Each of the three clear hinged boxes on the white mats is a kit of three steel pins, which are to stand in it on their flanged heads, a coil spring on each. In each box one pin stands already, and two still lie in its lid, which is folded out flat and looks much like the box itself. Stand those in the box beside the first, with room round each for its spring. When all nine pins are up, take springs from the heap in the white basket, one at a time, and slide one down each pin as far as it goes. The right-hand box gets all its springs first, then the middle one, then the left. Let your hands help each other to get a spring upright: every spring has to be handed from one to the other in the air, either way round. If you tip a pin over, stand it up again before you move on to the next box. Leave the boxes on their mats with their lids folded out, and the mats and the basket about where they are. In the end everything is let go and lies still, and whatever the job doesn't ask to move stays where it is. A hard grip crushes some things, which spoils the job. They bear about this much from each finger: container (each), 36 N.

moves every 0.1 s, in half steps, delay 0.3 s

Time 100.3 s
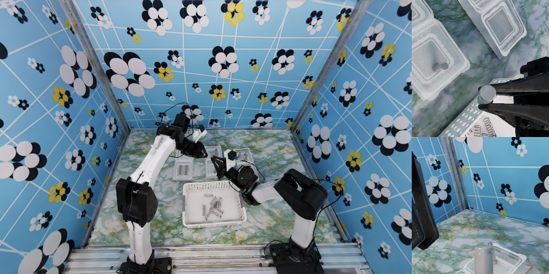C548 R511671369429494570568521571011 L501662367563577513571450450029

hold
L508504503
L515508509502498499500
L525514513
L531516515504498498500
L531520515
L520516511
L516514511
L513512510
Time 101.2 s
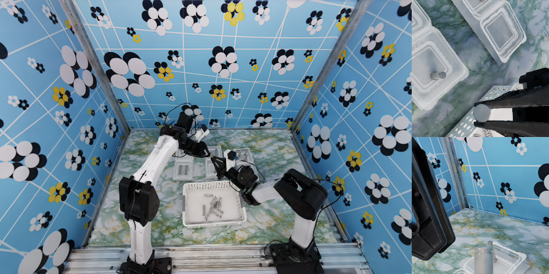C548 R511671369429495570568521570011 L505663369563576514571451449029

L514512512
L513506510
L512502508
L512502508
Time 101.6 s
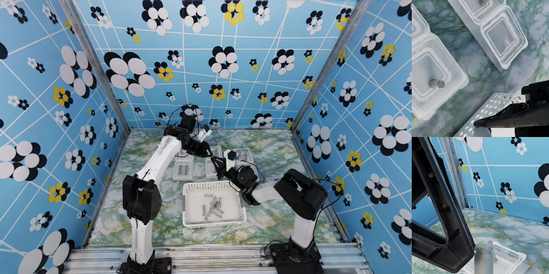C548 R511671369429495570568521570011 L508666371563576514571451450029

L512502508
L509502507
L505502502
hold
